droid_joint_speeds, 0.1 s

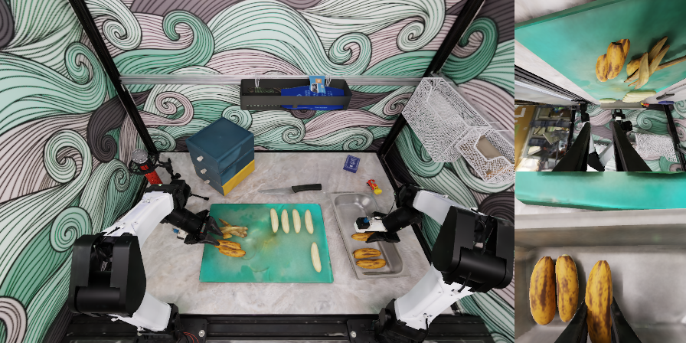R joints -20 105 66 -62 -22 -114, 280 -335 42, -3 42 -91, 100 6 -1, 25. L joints -1 92 62 -69 42 -78, 240 187 120, -12 -67 -73, 98 -17 -1, 29. Camera -58 58 799, 65 0 -76, 0 -100 0

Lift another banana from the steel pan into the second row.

[0.03, -0.37, 0.16, -0.30, -0.11, 0.27, 0.74, 0.00, 0.00, 0.00, 0.00, 0.00, 0.00, 0.69]
